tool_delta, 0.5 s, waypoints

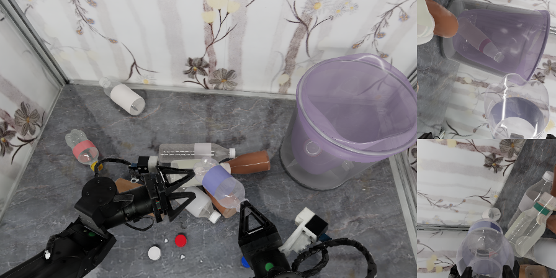R 70 511 129, -27 24 93, 27 95 -17, 23. L -47 568 199, 91 14 38, 4 -96 26, 82. Camera 751, -1 87 49, 100 1 0

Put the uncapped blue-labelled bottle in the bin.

R627416500483502459477 L597469376570530497505
